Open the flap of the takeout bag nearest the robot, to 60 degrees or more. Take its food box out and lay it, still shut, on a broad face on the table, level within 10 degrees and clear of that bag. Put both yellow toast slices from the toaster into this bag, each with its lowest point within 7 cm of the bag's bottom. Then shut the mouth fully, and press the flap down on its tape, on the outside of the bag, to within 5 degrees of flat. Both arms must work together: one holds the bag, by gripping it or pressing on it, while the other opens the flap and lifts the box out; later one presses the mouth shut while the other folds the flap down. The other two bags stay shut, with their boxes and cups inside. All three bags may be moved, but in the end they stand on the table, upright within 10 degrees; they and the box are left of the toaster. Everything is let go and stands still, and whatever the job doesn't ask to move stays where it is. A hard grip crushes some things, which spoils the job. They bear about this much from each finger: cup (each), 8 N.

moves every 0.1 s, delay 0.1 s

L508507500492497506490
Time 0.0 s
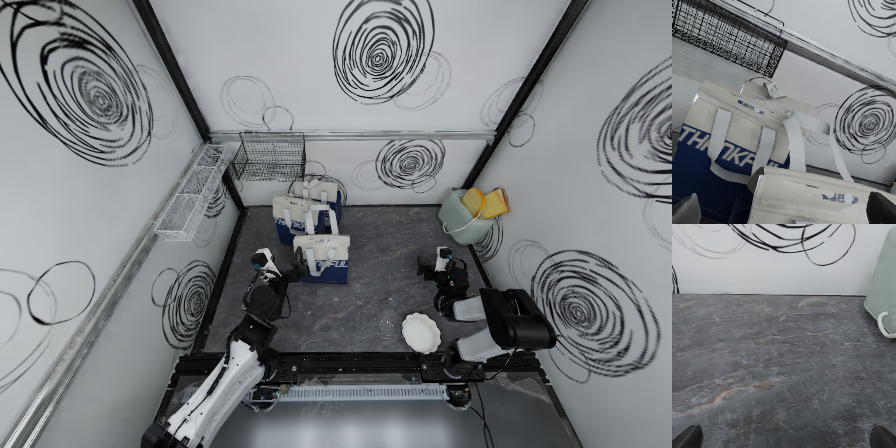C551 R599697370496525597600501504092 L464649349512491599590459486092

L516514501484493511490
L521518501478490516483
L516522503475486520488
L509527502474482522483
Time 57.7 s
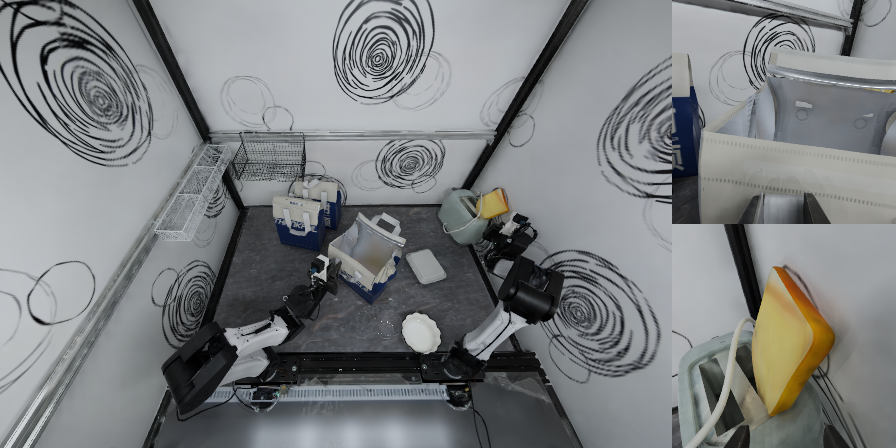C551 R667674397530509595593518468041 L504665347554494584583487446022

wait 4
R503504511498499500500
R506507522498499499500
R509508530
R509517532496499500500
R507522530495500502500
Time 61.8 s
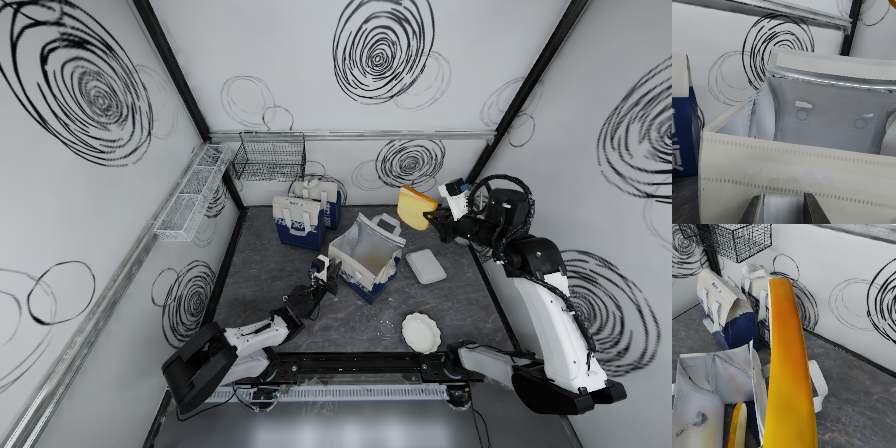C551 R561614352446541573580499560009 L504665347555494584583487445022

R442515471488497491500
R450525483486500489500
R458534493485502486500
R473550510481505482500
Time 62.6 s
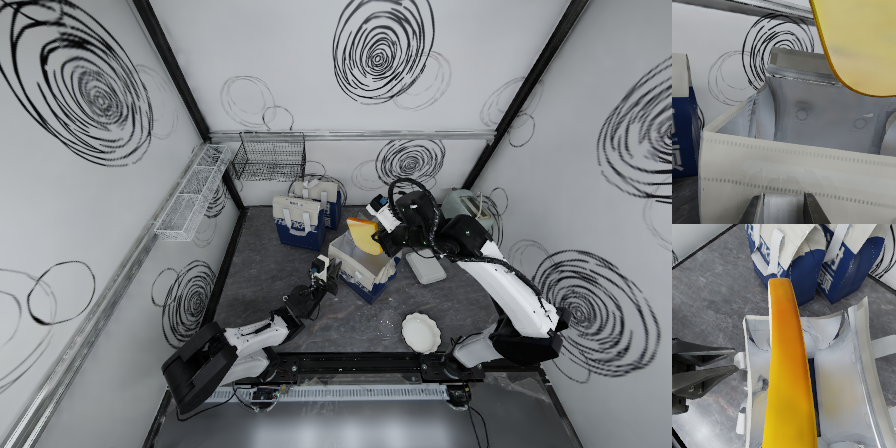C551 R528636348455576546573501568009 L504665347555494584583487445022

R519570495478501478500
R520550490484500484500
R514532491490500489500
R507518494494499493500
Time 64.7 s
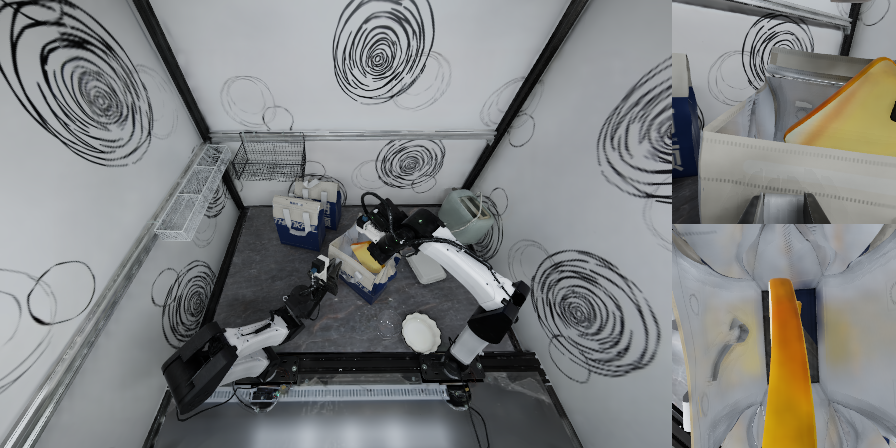C551 R533661347478595523574500567009 L504665347555494584583487445022

R491559500482499492500
R490552499485499496500
R490550498491500499500
R489551500495500502500
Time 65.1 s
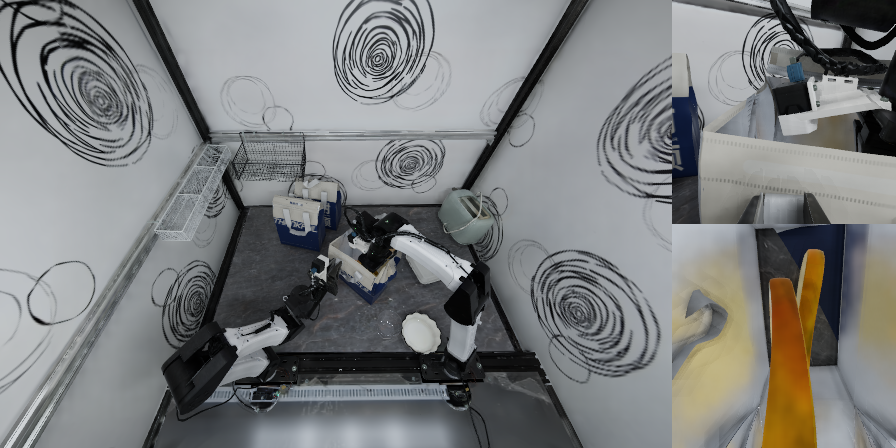C551 R532684346493600500574505567009 L504665347555494584583487445022

R489546501499500503500
R493541499
R495533499
R497530499
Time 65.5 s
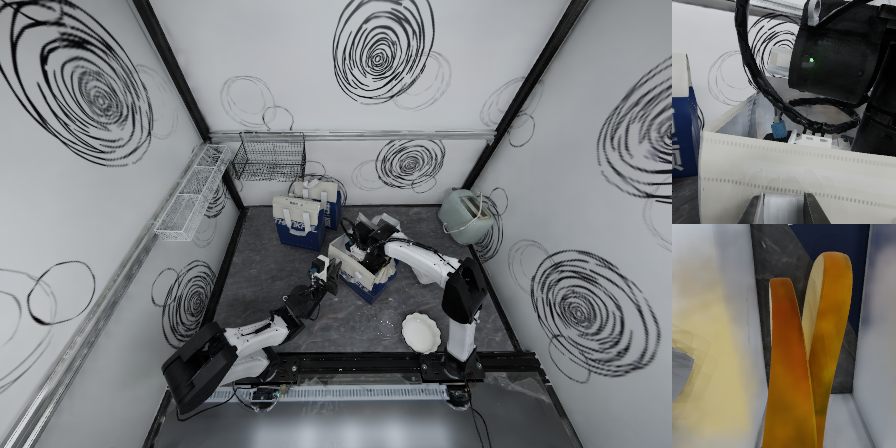C551 R531697347491600501574506567009 L504665347555494584583487445022

R497521498
R497513498
R497507498498501501522
R497507498498501501522
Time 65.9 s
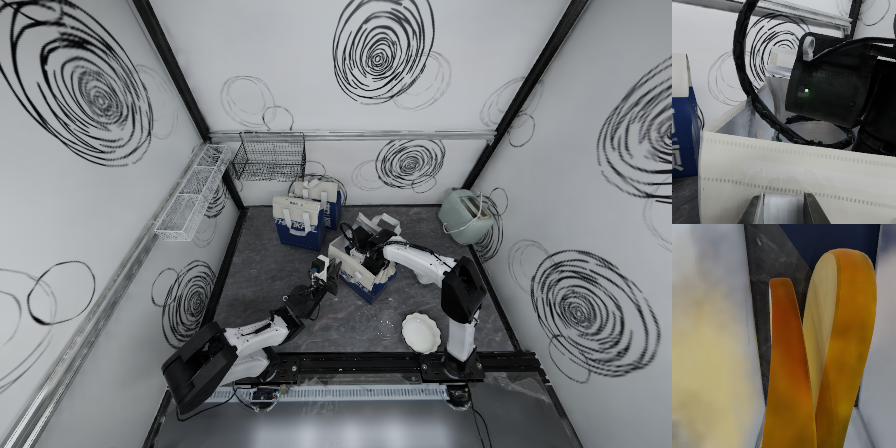C551 R531700347491600501574506567016 L504665347555494584583487445022

R497507498498501501515
R495504500
R495502501
R495500502
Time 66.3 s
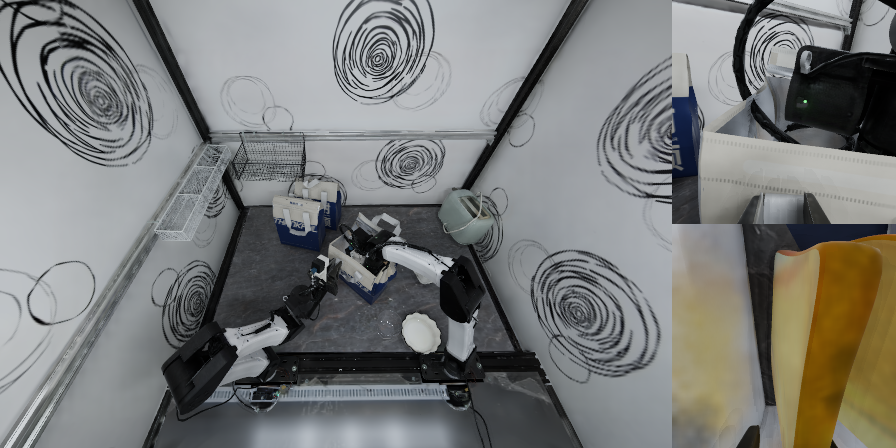C551 R531702346492600498574507567030 L504665347555494584583487445022

R496479502
R497459502
R499435506504500501500
R503422508507500501500
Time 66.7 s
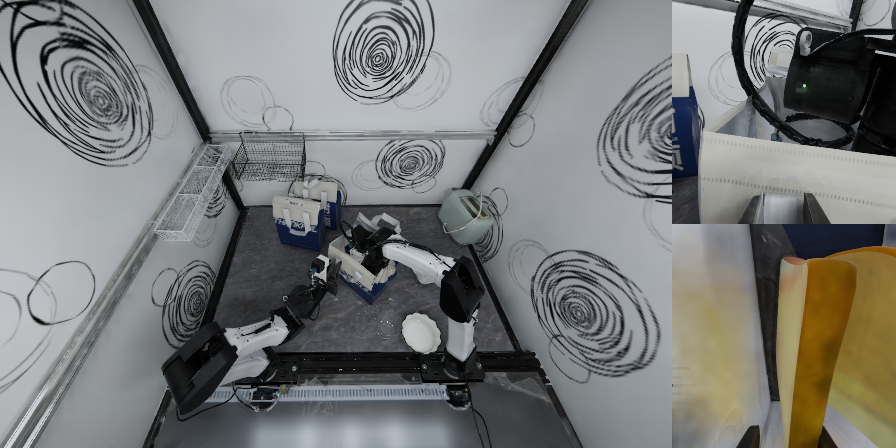C551 R529693348489599501574508566030 L504665347554494584583487445022

R512422502513500503500
R519425498518501504500
R525422489521501510500
R527413483524501515500
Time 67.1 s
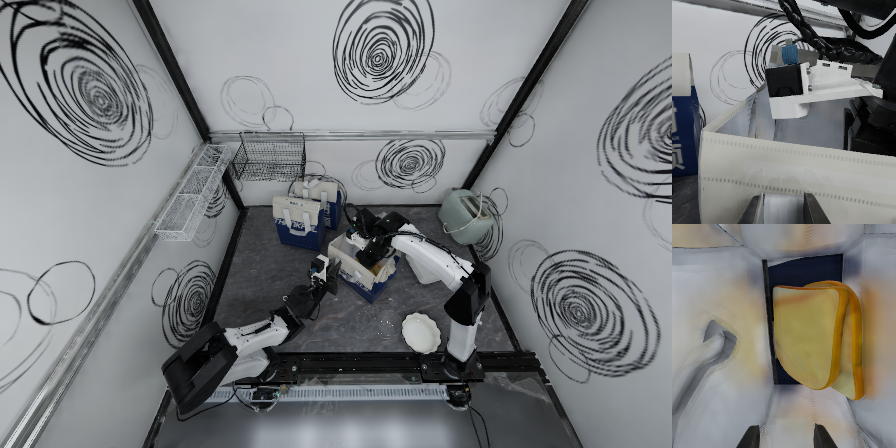C551 R531673349484598513574504567030 L504665347554494584583487446022

R529424479525501518500
R529439481526501519500
R530461483527501521488
R528471486530501523488
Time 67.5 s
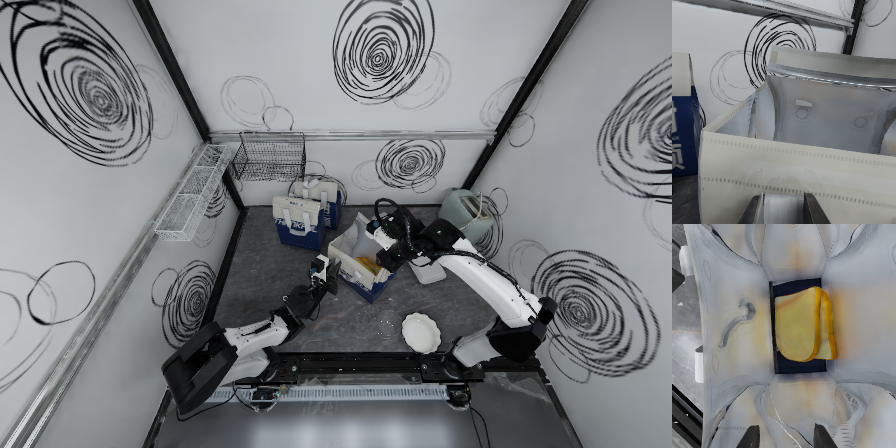C551 R539655339469590531574503567028 L504665347554494584583487446022

R526479493531501525486 L506499504499500502490
R520477501533500526492 L510498508497501504490
R515480511530499524493 L514498512495500506490
R512484515527498521500 L516499513494500507490
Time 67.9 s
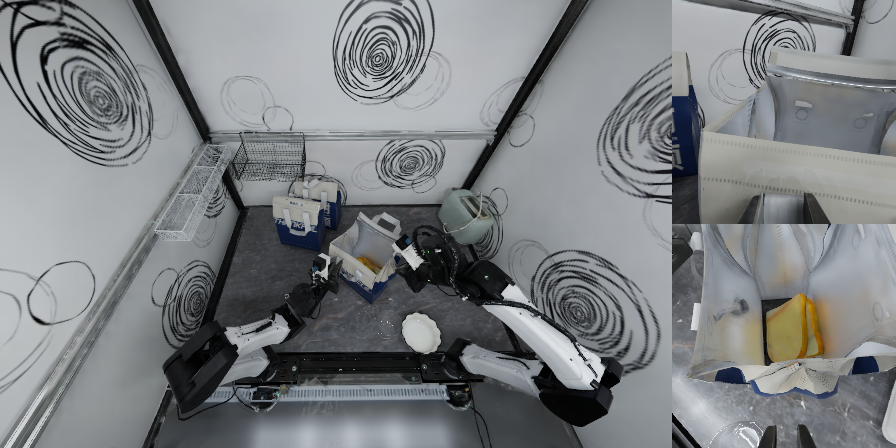C551 R551657332454574550576502565011 L506665349554496584583488446022

R509488519526498519500 L516499513492500508490
R508491518525497518500 L516499513491501510490
R508491518525496517493 L517500512490501511490
R508488518526496517493 L517502512489501512490
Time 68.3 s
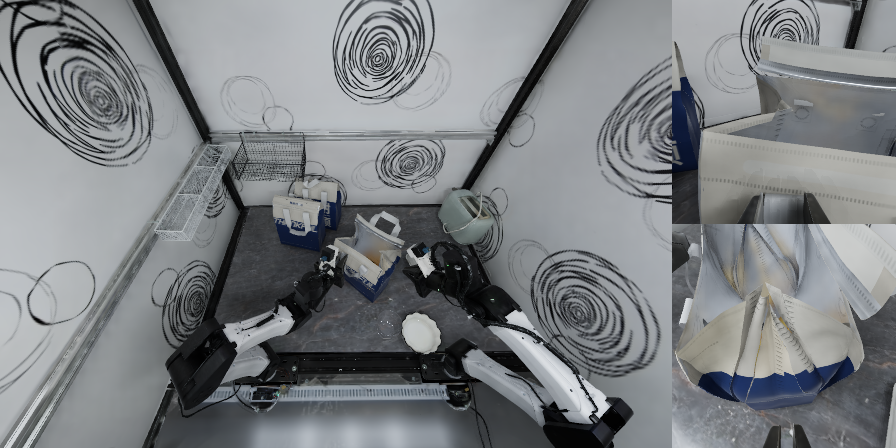C551 R559664336446556562578505563000 L510664354554509584584490447022

R502480513523495513500 L517503512490501512490
R496473508520494509500 L516504510491501511490
R493466506517495506500 L514504508494501509490
R494471504514496504500 L513504507496501507490
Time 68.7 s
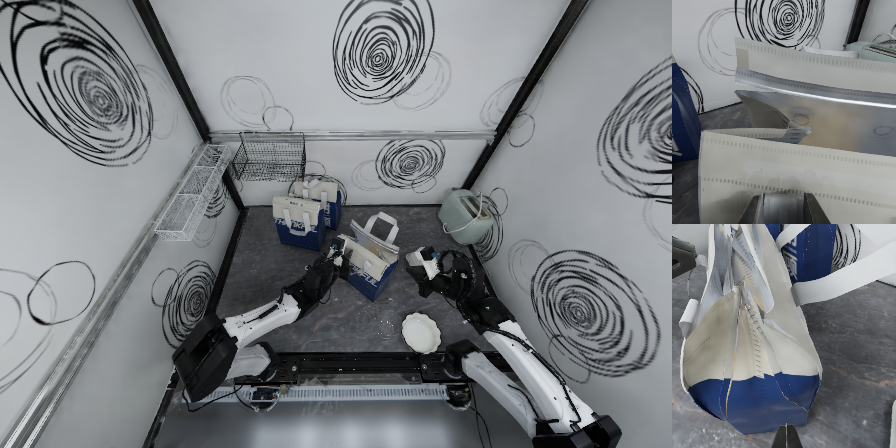C551 R560665339440544567576506565000 L515664358552522583585493448022

R497477502511498502500 L509504504498501505490
R499480502510499501500 L506504502499501503490
R500483502508499501500 L504504500
R500488502506500501500 L504504499
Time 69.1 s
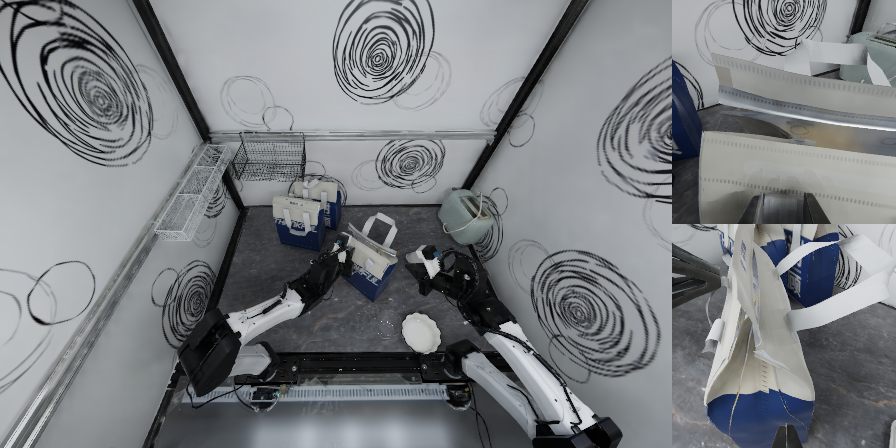C551 R560661340438538568575502567000 L516664359551525582585495448022

R500493501 L505504499
R500496501 L505504499
R501498501 L505503499
L504503499
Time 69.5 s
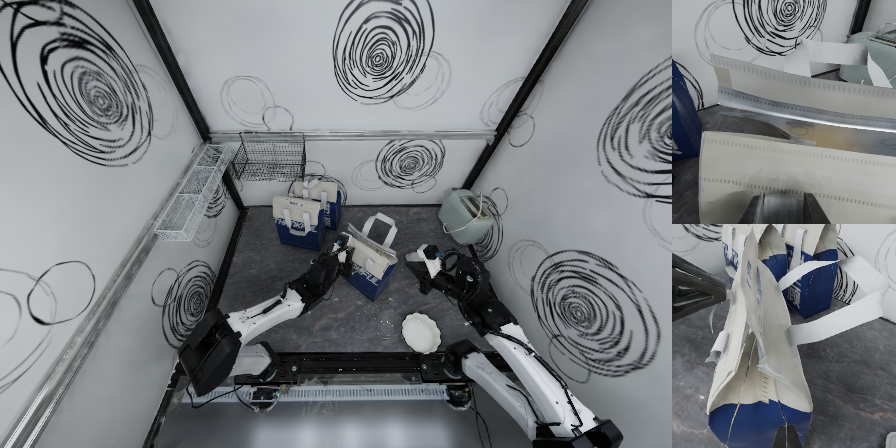C551 R559659340437535569574501567000 L516664359551525582586495448022

L503503499
R494501512499499500500 L504503500
R488502523499498500500 L505503501499501503490
R482499533500497500500 L505503501498501503490
R479500537501496500500 L505504501498501503490
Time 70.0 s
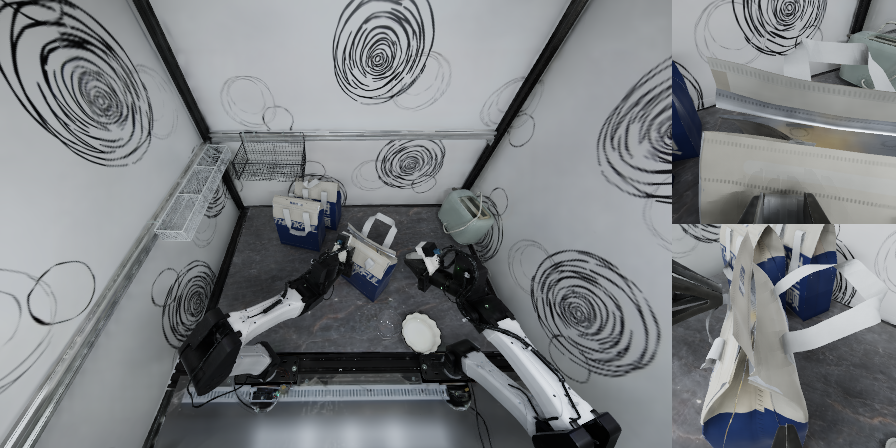C551 R558660344437536569574501567000 L516664360551525582586495448022

R479491531503496501500 L505503500
R480482525504496501500 L504504500
R482470514504497500500 L504504500
R484467506501498499500 L504503499
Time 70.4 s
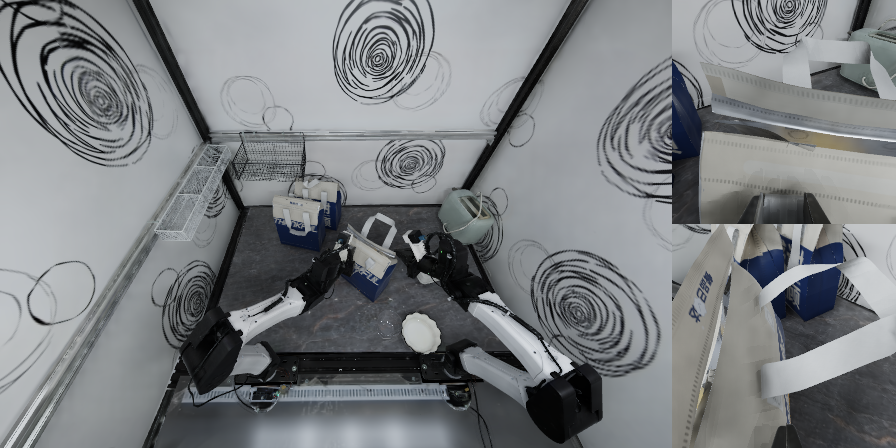C551 R551660355435538566572502570000 L517664360551526582586495449022

R484476494496499494500 L504503499
R483489486490500490500 L503503499
R482507481485501487500 L503504499
R485519480482503485500 L504504499
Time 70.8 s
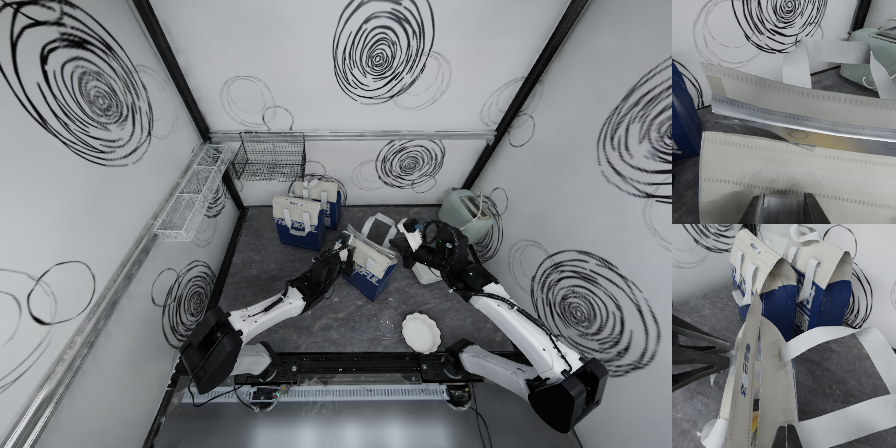C551 R543647352433540563568498573000 L517664360551526582586495449022

R490528483481505484500 L504504499
R493531486482505484500 L503503499
R499533491485506487500 L504504499
R503535494488505489500 L504504499
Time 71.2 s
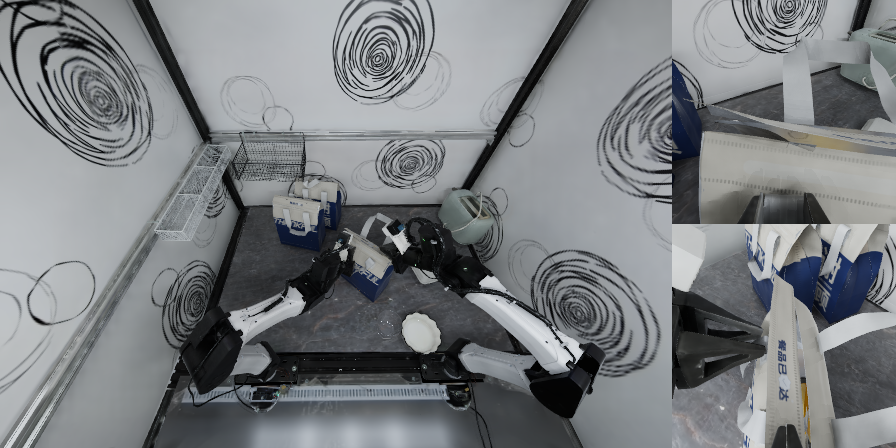C551 R538651348438554557567499574000 L517664360551526582586495449022

R505534496490505491500 L503504499
R504534497491504492500 L503504499
R503530497492503494500 L504503499
R504526497493502495500 L503504499
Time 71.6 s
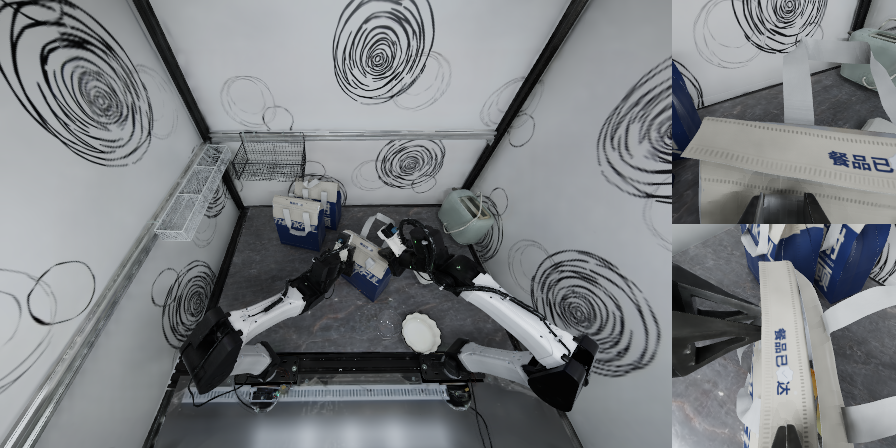C551 R537656348443560556569499572000 L517664360551526582586495449022

R504521497494502496500 L503503499
R504521497494502496500 L503503499
R504521497494502496500 L504504499
R504521497494502496500 L503504499
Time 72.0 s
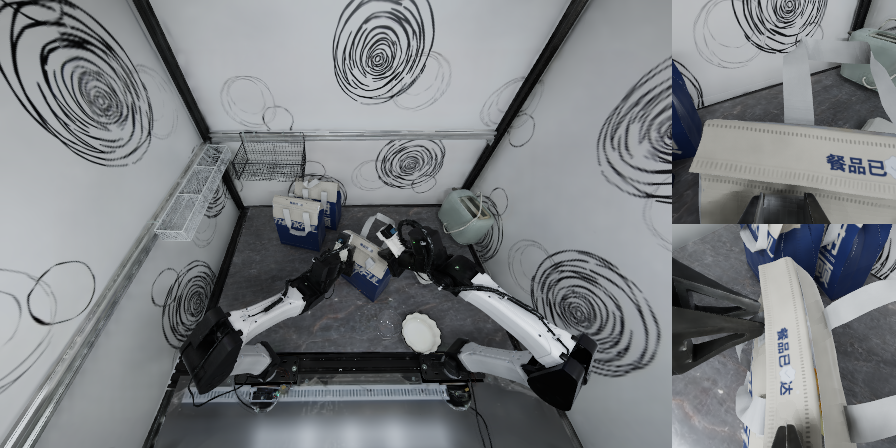C551 R538657348443561555569499572000 L517664360551526582586495449022

R504518497494502496500 L503503499
R503511498496501497500 L504504499
R504509499497501497500 L504503499
R504508499497501497500 L503503499
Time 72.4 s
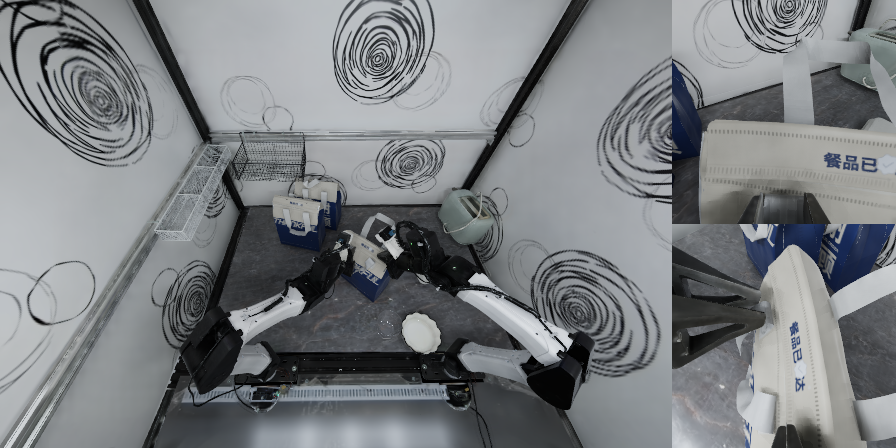C551 R537660347444563554570501572000 L517664360551526582586495449022

R503508498498501497500 L503504499
R503507499498501498500 L503504499
R504505500 L503504499
R504504500 L503504499
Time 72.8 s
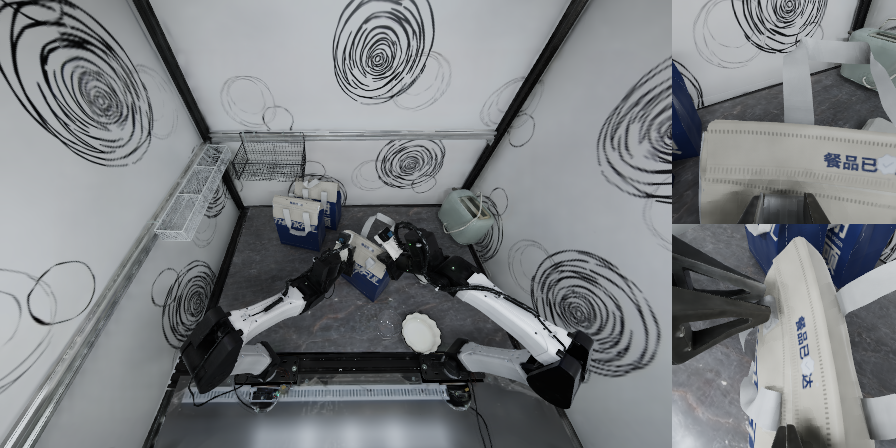C551 R537661346444564552569501572000 L517664360551526582586495449022

R503503500 L503504498
R503503500 L503504498
R503503501 L503504498
R503503501 L503504498
R503502501 L502504498
R503502501 L502504498
R503501501 L503504498
R505488497 L502504498
R508474493 L502504498
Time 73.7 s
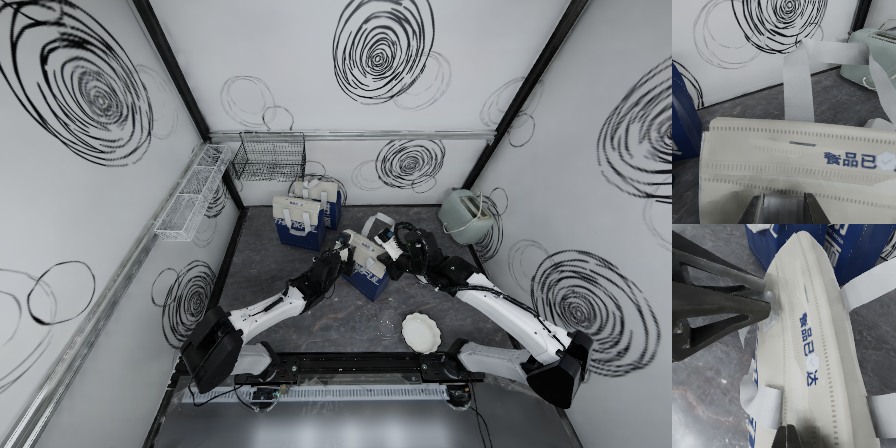C551 R537661346445565552569501572000 L517664360551526582586495449022

R516467487502501501517 L503504498
R521461483506501505517 L502504498
R526460477510500509534 L502503498499501502525
R531463475512500511522 L502502498499501502525
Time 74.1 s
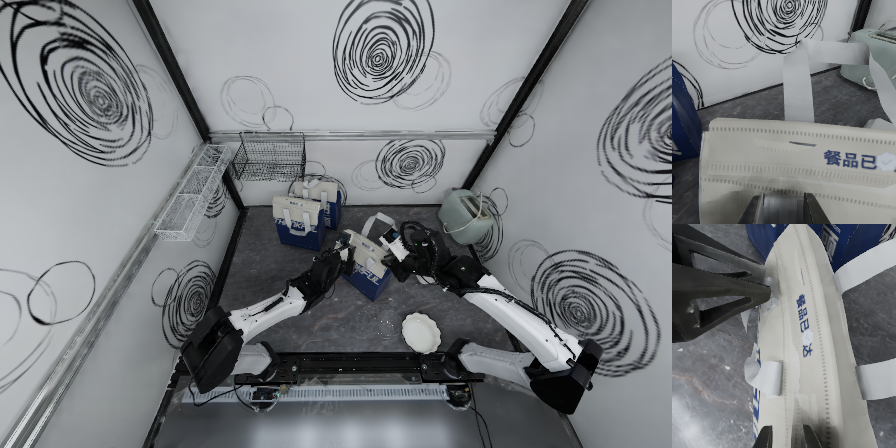C551 R543657342447567552571502571022 L517664360551527582586496449026

R528468472513497512533 L496495487500501500528
R522467471514494513523 L490474477505501495512
R507467479513492511512 L483463469507500492517
R494470487511491509500 L480454468509500490512
